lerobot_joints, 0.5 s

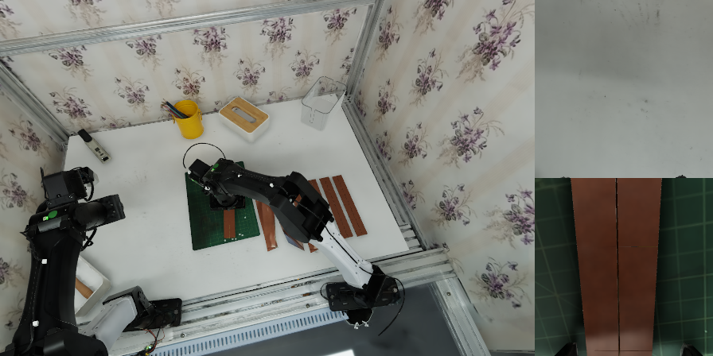R joints 51 139 113 -61 5 51, 312 62 17, 13 -1 -99, 0 -100 1, 57. L joints 15 61 52 -50 1 0, 254 372 173, 49 13 -86, 26 -97 1, 56. Camera -96 -36 877, 50 -3 -86, -9 -100 -1
{"right_j1.pos": 50.9, "right_j2.pos": 138.5, "right_j3.pos": 112.7, "right_j4.pos": -60.7, "right_j5.pos": 5.3, "right_j6.pos": 51.5, "right_grip.pos": 64, "left_j1.pos": 15.3, "left_j2.pos": 60.5, "left_j3.pos": 51.6, "left_j4.pos": -50.3, "left_j5.pos": 0.9, "left_j6.pos": 0.2, "left_grip.pos": 62}

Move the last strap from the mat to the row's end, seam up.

{"right_j1.pos": 50.9, "right_j2.pos": 138.1, "right_j3.pos": 111.6, "right_j4.pos": -59.5, "right_j5.pos": 5.3, "right_j6.pos": 51.5, "right_grip.pos": 66, "left_j1.pos": 15.2, "left_j2.pos": 60.9, "left_j3.pos": 52.2, "left_j4.pos": -49.9, "left_j5.pos": 0.4, "left_j6.pos": 0.0, "left_grip.pos": 64}
